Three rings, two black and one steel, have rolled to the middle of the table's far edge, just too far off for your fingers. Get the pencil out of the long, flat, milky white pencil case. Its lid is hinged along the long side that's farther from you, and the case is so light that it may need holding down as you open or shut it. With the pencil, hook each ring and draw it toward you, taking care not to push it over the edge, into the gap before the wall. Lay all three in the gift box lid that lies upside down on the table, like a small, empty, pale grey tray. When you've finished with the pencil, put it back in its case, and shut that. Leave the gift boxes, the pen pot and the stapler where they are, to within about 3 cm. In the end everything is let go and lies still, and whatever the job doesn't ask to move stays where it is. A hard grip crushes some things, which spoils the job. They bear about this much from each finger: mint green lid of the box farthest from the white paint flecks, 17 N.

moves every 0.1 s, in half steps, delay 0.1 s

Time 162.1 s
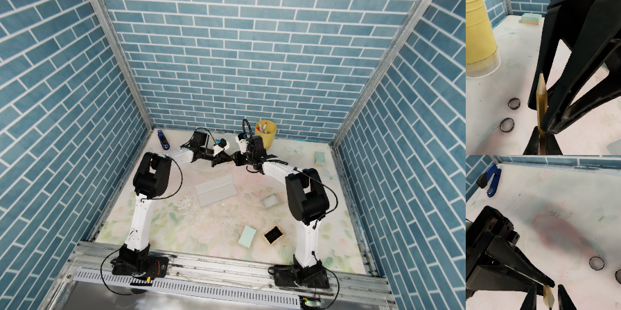C551 R502687401439551560579535551020 L498696399593537509509501400007

R535464465
R544454452
R535444461508502499500 L500498500484494497495
R516446477516504499500 L498496504470486496495
R501464482518504497500 L499494508455478496495
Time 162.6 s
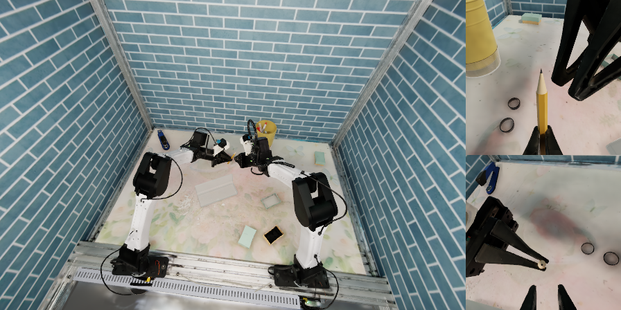C551 R507684396440552561580535549020 L498696399593537509510499401007

R499476488520506494500 L497492510450474496495
R493470489522508494500 L497492514448472496495
R489458491526508494500 L495492516448470498495
R492448495528508496500 L495490516448470498495
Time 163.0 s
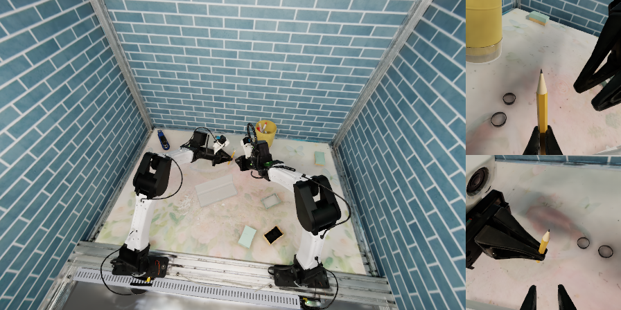C551 R508686393444552564583531547020 L498696399592538510520476405007

R494448496528510496500 L495488518448470498495
R496452496528510496500 L496484520448468498495
R496456496528512496500 L496480522448468498495
R496456496528510496500 L496478524450468498495
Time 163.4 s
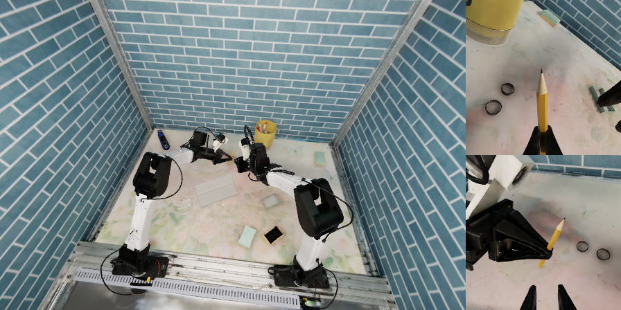C551 R506684392447549569585525547020 L498696399591540511530455416007

R496452496528510498500 L496476524450468498495
R496452498528512498500 L496478522448468498495
R496452500528512498500 L496480520448468498495
R494454502528512496500 L496482520448468498495
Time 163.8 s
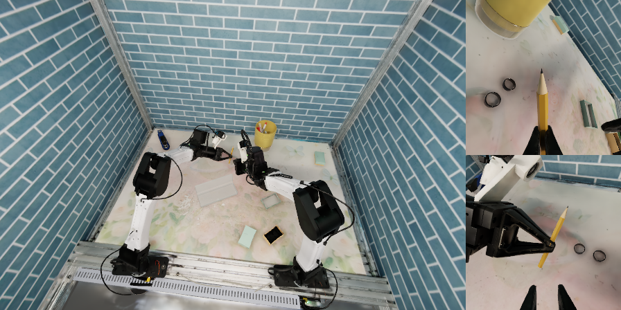C551 R505683391453545576588518544020 L498694401589543513541434437007

R496456504528512496500 L496484520448468498495
R498458506528512496500 L496484520446468498495
R499462508528510496500 L494484521446468498495
R501464508522508498500 L494488521446468498495
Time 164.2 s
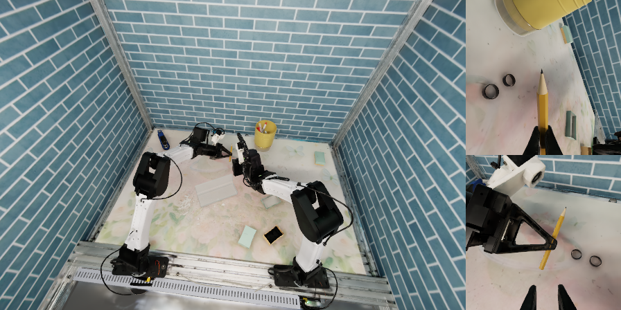C551 R504682391458540581590512541020 L498691403588545514547421461007

R500468506518506501500 L494496521444468501495
R499476508518506499500 L494500521444468501495
R497484508518508497500 L491504519444468501495
R495490510520508494500 L491506517442468501495
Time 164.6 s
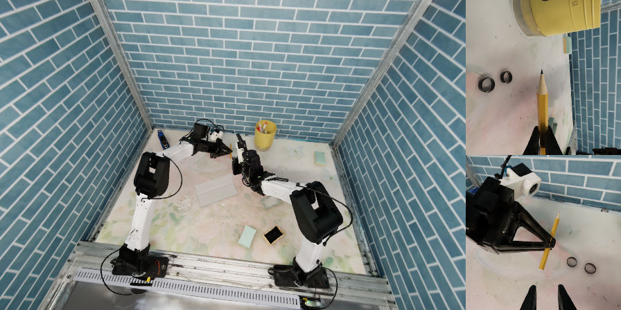C551 R504679392461535585592509539020 L499688405587548514549414488007

R493500515520510494500 L491504517442468501495
R497504510516508495500 L491504517458474501495
R499502512516508495505 L491506515458474501495
R497496512516508495505 L489506515456474502495
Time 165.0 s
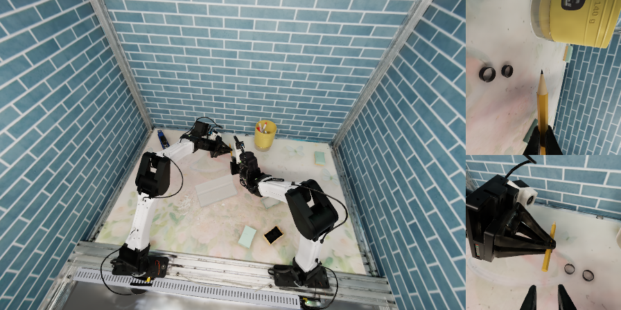C551 R503680394464531588593504536021 L499687406586550512549414514007

R497492510516506497500 L491504515464478501495
R495496510516508497500 L489504515462476501495
R495494512518508497500 L489504515458474501495
R495494510516508497500 L489504515464478501495
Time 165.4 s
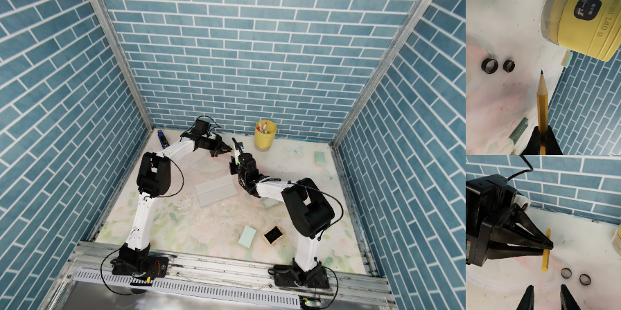C551 R503681396468527591594500534025 L499686407585552510546418533007

R496492506512506497500 L491506513474484502495
R496488504510504499500 L491508509484488503495
R498484502510502499500 L491508507490490503495
R496486500508502499500 L491508509492492503495
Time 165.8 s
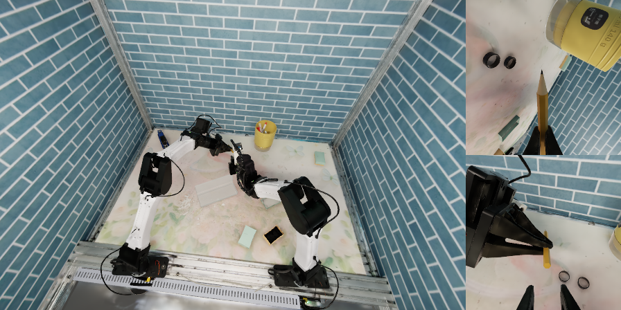C551 R503682396470525592595498532025 L500686408584553509544422544007

R496490500506500500500 L491508509494494502495
R496492500 L493506507496494502495
R496492500 L495504506
R498496498 L496502504
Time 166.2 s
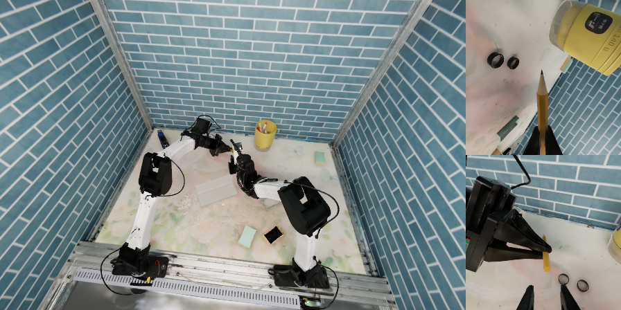C551 R503681397470523593595497531025 L499686408584554510544424547007

L496500504
hold
hold
R502504498
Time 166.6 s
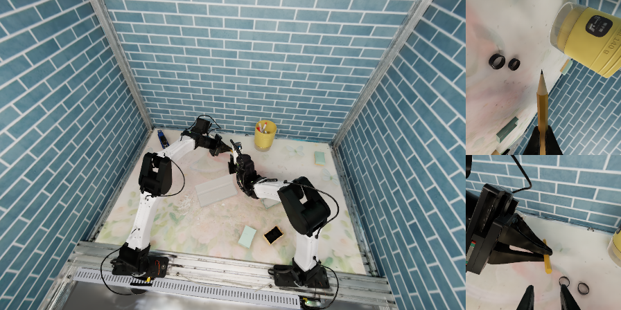C551 R503680397470522593595497531025 L499687409583555510544424548007

R502504498
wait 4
R497506512500498500500
R494512525502494502500
R491516535502492502494
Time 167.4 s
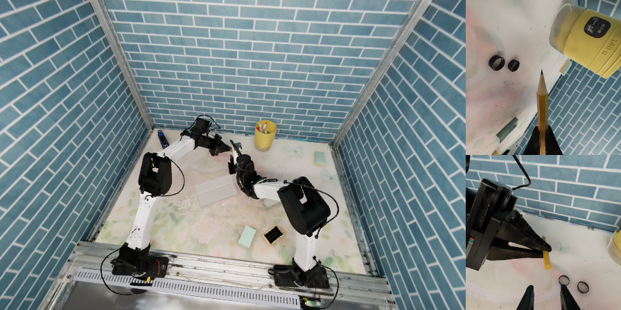C551 R503681397470522593595497531025 L499687409583554511543424548007

R487506541504492502494
R491486539506494504500
R493474537508496505500
R493476533508498505500
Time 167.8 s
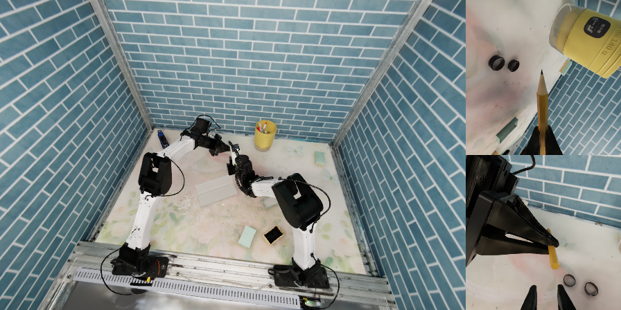C551 R501687400467525591594496535019 L499687409583554511543424548007

R494482531506498505500
R494488531504498504500
R496488530504498504500
R497486532506500504500
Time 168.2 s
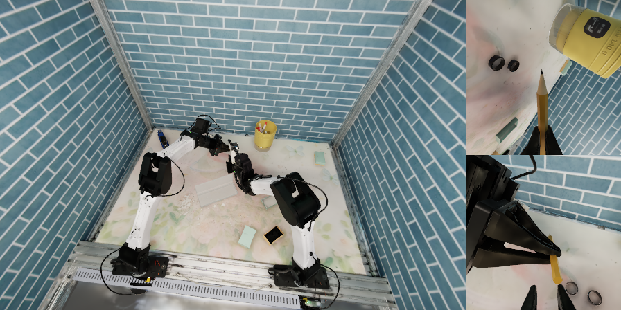C551 R499687402466524591593496535019 L499687409583554511543424548007

R498486526
R502486520
R501480518504500504500
R503478518504500504500
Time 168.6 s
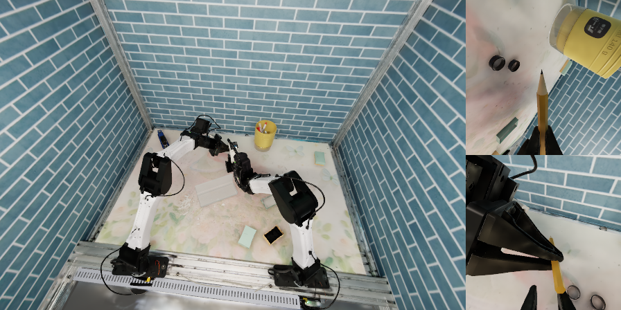C551 R499688404466524591593496536019 L499687409583554511544424548007

R503478518504500504500
R503482516
R503482514
R503484512 L502502494
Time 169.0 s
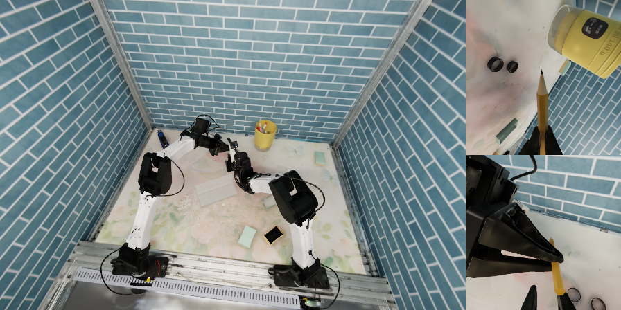C551 R498687404466523591593497536019 L499686410583554511543423547007

R505486510 L503504492
R505486508 L501504492
R504488506 L499504492
R504488506 L500504494
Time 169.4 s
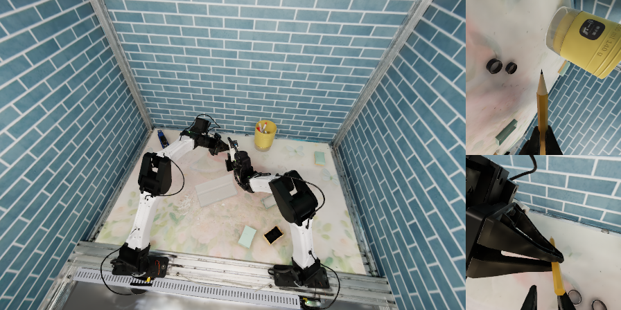C551 R498687405465524591593497537019 L498686410584554512543423547007

R504488506 L500506494
R504488506 L500504494
R504488506 L500504494
R504488506 L500504494
R504488506 L500502496
R504488506 L500502496
R504488506 L500502496
R502488506 L500502496
R502488504 L500502496
R502488506 L500502496
R502488504 L500502496
R502490504 L500502496
R502490504 L500502496
R504490504 L500502496
R502490504 L500502496
R502490504 L500502496
R502490504 L500502496
R502490504
R502490504 L500502496
R502492504 L500504496
R502492504 L502504496
R502492502 L502504496
R502492502 L502504498
R502492502 L502504498
R502494502 L502504498
R502494502 L502504498
R502494502 L502504498
R502494502 L502504498
R502502502 L502504498
R502510502 L502504498
R502520502 L502506496
R502530500 L502506496
R504528498 L504506496
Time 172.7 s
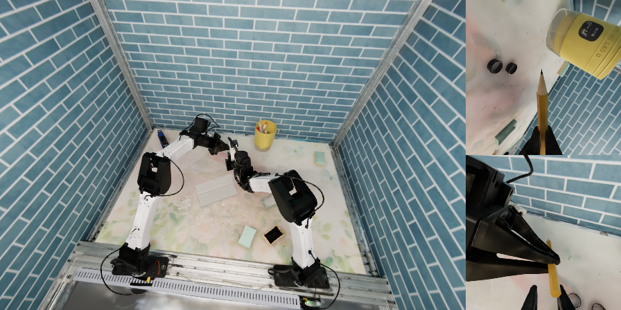C551 R499685407466519592594497535019 L498686410583555512543424549006

R490552481490494495500 L505492510508502497495
R490570479481492491513 L501488516510500495495
R488584475477488488513 L503486518512500495495
R471604464467482485507 L504482522514500495495
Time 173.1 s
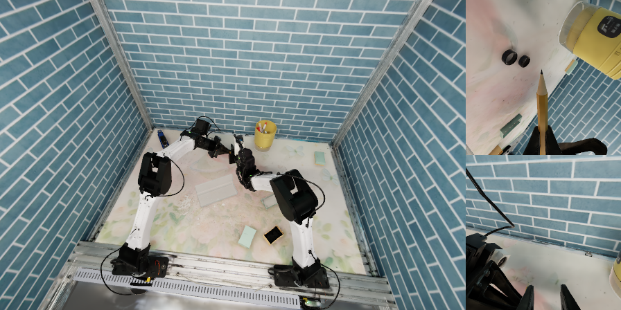C551 R504676411473505596596499527028 L498689407582557507545428552007

R456616455462478483500 L504482522514500495495
R452614454460476481500 L504484522512500495495
R452606454460476481500 L505486518510500495495
R452598454460476481500 L503490514508500497495
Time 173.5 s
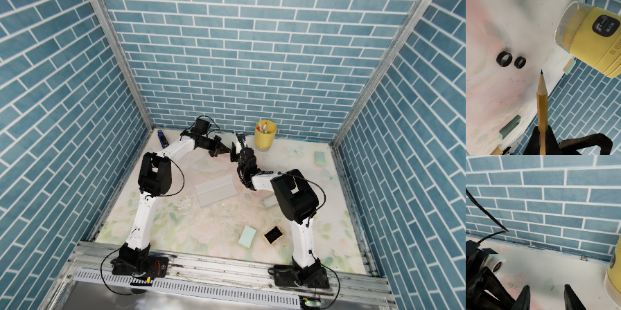C551 R505674412475503597597500525031 L498687408583555509545425549007

R452594452460476481500 L500496506
R454598452458476481500
R454600450458476481500
R454602450458476481500
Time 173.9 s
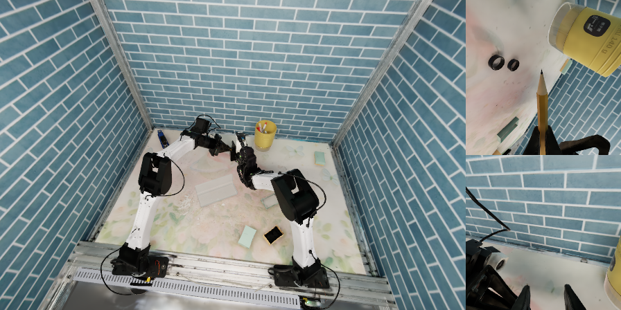C551 R505673412475502597597500525031 L499686409583554510544423547007

R454604450460476481500
R454606450460476481500
R454606450460476481500
R462604455460478481500
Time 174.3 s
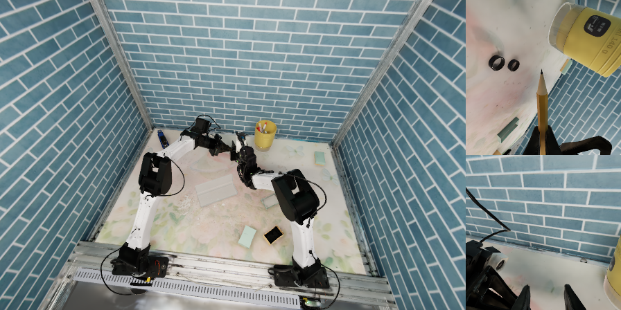C551 R505673412475503597597499525031 L499687409583554510544423547007

R466598457462480483500
R473586466467484485500
R488570477473490486500
R499550486481496489500
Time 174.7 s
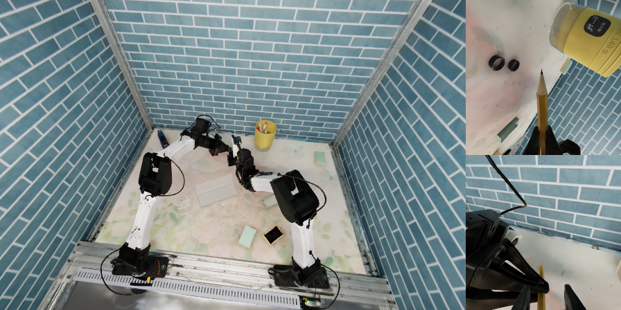C551 R501679408468512594595498533031 L499687409583554510544423547007

R505538492485500491500
R506526496492500495500
R506514500496502496500
R504504502
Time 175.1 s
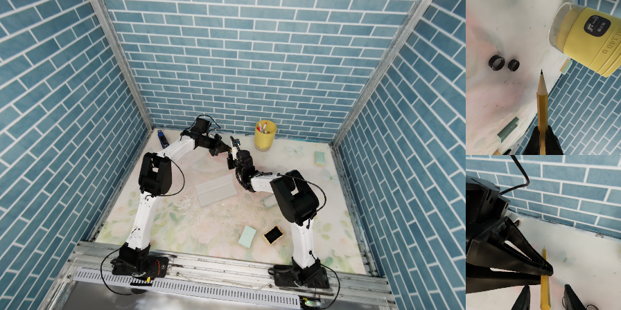C551 R500685406466521592594497535031 L499687409583554510544423547007

R504502502
hold
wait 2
R500492502500500500495
R500484502500500500495
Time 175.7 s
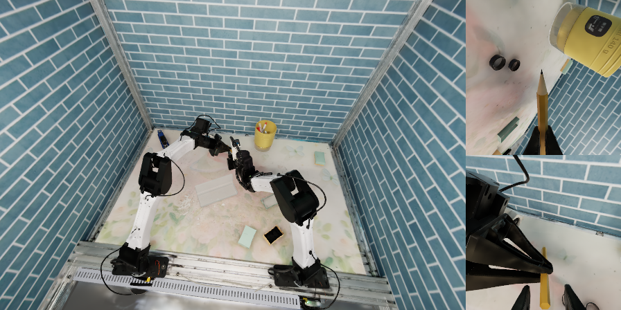C551 R500686406466522592594497535031 L499687409583554510544424547007

R500484502
R498482504
R498482504
R498484504
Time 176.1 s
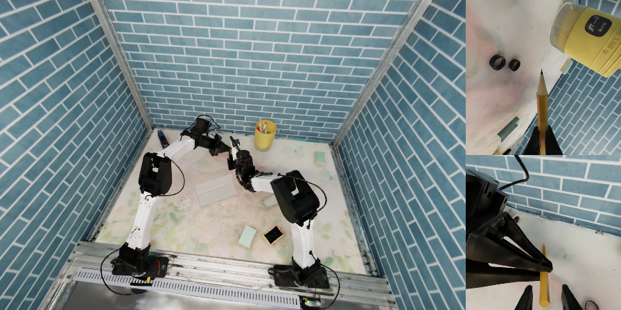C551 R501686406466523591594497535027 L499687409583554510544424547007

R498482506
R498482506
R498482506
R498482506
R498484504
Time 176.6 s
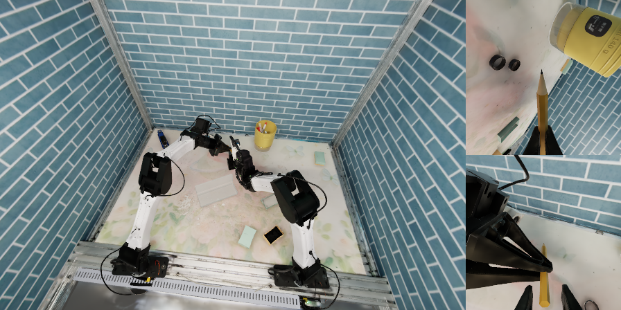C551 R501685406466523591594497535027 L499687409583554510544424547007

R498492502
hold
hold
hold
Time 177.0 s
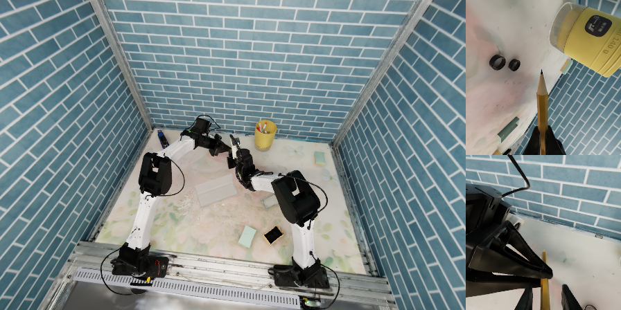C551 R500683406466522592594497535027 L499687409583554510544424547007

R500502500500500500474
R500502500500500500474
R500502500500500500491
R502502502500500500495
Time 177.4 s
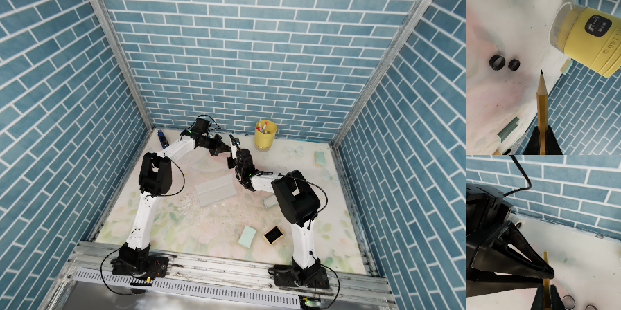C551 R500683406466522591593497536006 L499687409583554510544424547007

R502502502500500500495
R500502500500500500495
L500500500500500500521
L500500500500500500521
L500500500500500500516
hold
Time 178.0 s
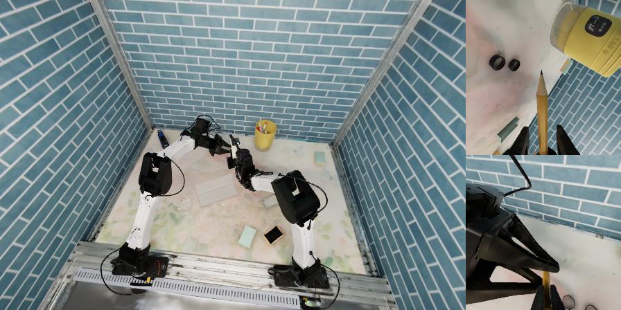C551 R500683406466522592593497535006 L499687409583554510544424547026

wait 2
L474486498
L447472494502500500500
L433462491
L436460503514502503500
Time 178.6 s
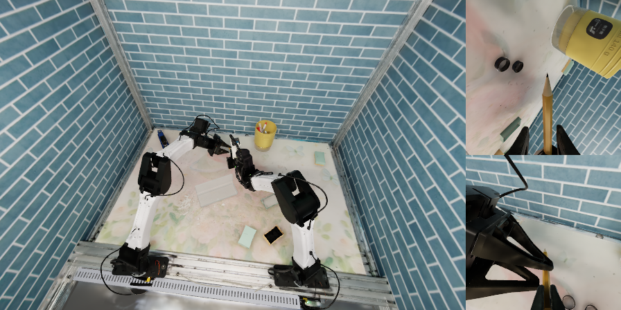C551 R500683406466522592593497535006 L495688409583555510545425548026

L451456514529504508500
R510506523500510500495 L470462525543508511500
R522508544498518500495 L477470534549508516500
R529514564496528500495 L479472544556508518500
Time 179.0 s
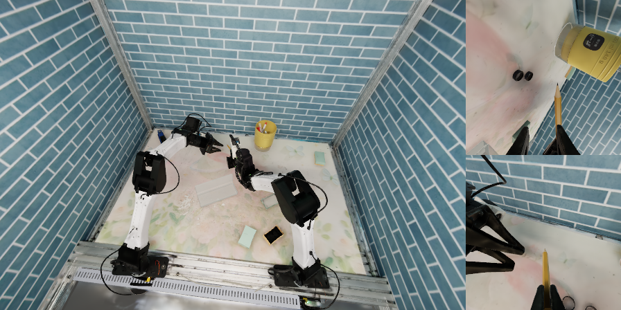C551 R500682407467520592594497535006 L487688412580558515548423541026

R538534571492532499495 L480474554558508517500
R548552570486536497495 L481484560560506519500
R552560568484536495495 L481496564558506519500
R552558566484538495495 L485512565556504520500
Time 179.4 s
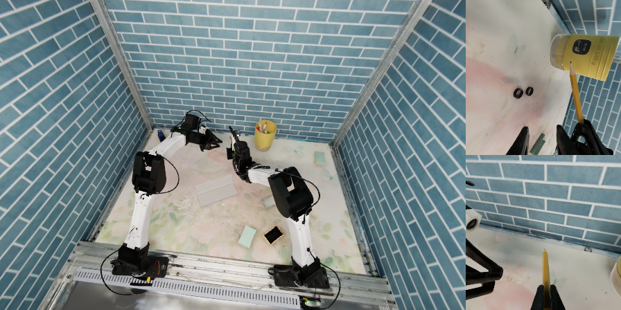C551 R502680419478517596597498523006 L485686418576559526557420518026

R549554564484538497495 L489522565556504522500
R549556562484536497495 L495528565556504522500
R549558560484536497495 L499526566556504522500
R549564556484532497495 L509526565556504520500
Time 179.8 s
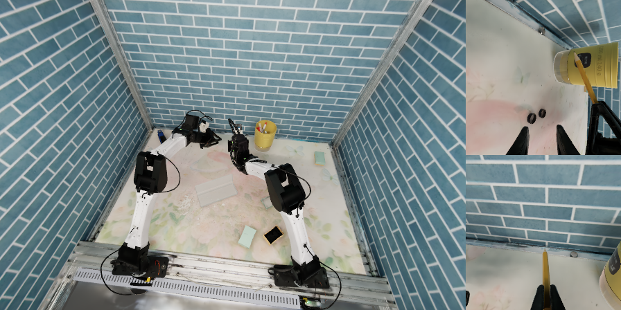C551 R507680430493519598600498507006 L483690425571559538565424497026

R546568550484528495495 L513524567556504520500
R542572543484522495495 L519520567558504519500
R535572537484518495495 L527516564560506519500
R531570536486514497495 L531512562560506521500
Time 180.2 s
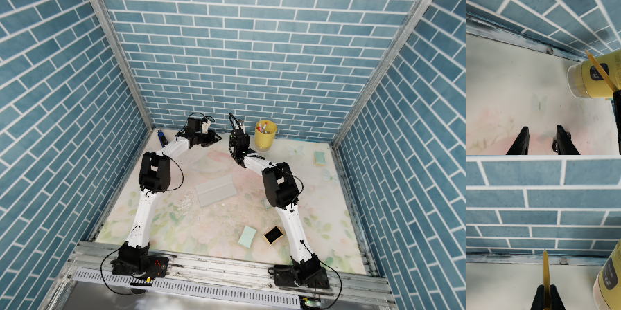C551 R511683439504520598600498496006 L483696434566556550572433479026

R527568532488512497495 L531510558558506519500
R524562522488510497495 L524502544545504514500
R524562520488510497495 L514496529531502508500
R522558518488510497495 L508488519520500504500
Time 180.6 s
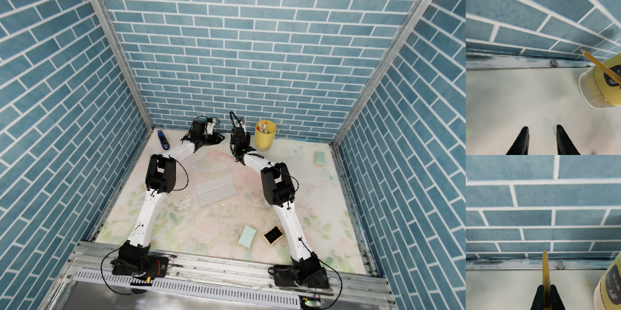C551 R514687445507522597600498493006 L487701440564550559576446464026

R520556518490508499495 L507484513516500501500
R519560514490508497495 L507486511512500499500
R519564512488506497495 L507492507510500499500
R517562511490506497495 L507494507508500499500
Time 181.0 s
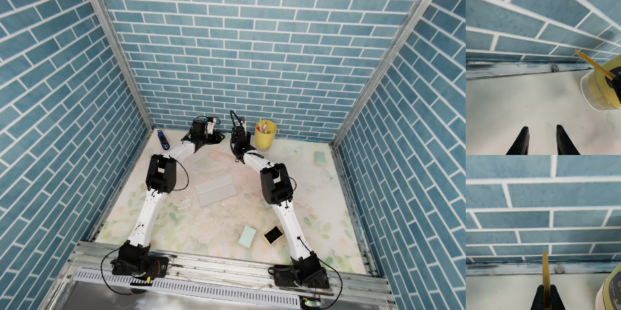C551 R514688448509522597600498492006 L487700442563548561577449461026

R515562509490506497495 L506496505506500500500
R513562507490506499495 L506500504
R513558507490504499495 L506502500
R512554503490504499495 L504502500
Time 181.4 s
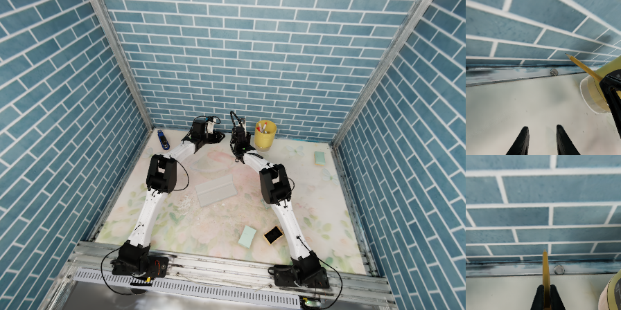C551 R515691450509522597600498491006 L487700443563546562577450459026

R514550501490504499495
R512546501492504499495
R510546499492504499495
R510546499492504499495
